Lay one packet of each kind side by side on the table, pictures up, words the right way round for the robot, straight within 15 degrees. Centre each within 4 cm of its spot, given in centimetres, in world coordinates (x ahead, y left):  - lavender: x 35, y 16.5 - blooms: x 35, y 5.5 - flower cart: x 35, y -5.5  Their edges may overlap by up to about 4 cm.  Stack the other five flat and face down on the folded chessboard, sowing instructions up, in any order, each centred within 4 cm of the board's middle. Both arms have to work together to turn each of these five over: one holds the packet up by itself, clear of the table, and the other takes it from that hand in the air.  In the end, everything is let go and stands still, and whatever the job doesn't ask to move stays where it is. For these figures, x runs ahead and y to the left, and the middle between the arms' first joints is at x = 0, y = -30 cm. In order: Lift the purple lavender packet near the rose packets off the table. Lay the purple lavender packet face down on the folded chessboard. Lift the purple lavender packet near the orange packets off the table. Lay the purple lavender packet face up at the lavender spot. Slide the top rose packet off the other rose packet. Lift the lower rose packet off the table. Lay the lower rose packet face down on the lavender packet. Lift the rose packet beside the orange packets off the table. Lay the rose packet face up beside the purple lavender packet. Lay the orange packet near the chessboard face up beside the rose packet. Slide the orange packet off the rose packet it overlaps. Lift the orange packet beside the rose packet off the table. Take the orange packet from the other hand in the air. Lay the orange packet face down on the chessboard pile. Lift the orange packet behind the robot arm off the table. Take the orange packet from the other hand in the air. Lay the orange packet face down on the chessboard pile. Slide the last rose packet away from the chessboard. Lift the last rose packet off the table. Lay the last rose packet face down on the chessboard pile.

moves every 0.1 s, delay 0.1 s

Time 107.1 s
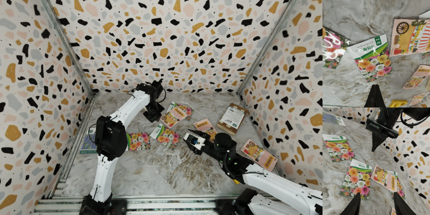C550 R534655336433530568546445570050 L499667364523597504575480563000

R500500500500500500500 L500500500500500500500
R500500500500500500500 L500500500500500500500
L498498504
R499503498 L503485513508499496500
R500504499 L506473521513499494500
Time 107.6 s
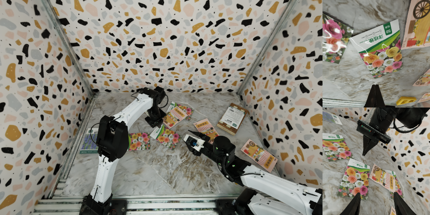C550 R534656336435528570548444567050 L500672357521598493578488561000

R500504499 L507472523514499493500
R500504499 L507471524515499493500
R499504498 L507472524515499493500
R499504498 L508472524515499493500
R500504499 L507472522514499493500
